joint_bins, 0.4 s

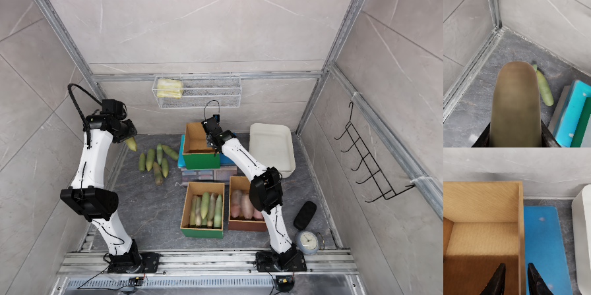R joints 33 125 121 -43 23 22, 518 -44 217, 72 2 -69, 3 -100 0, 26. L joints 3 110 127 -72 -11 -26, 466 359 313, 56 22 -80, 50 -86 11, 40. Camera -109 -72 913, 63 1 -78, -1 -100 -2

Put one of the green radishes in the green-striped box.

135 99 118 125 137 123 70 128 128 128 128 128 128 90
